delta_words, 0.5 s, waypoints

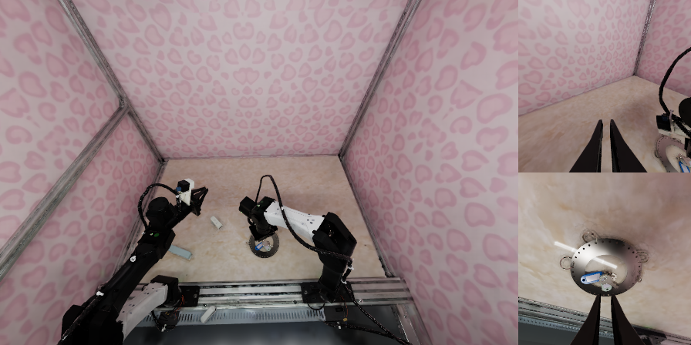R 8 815 309, 0 100 0, 89 -1 45, 14. L -228 627 422, 55 11 83, 83 -2 -56, 11. Camera 888, -1 77 63, 100 1 0

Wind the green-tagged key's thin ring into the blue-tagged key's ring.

R right 15 up 40 near 30 tipnear 1 tipright 1 open 1 L close 1
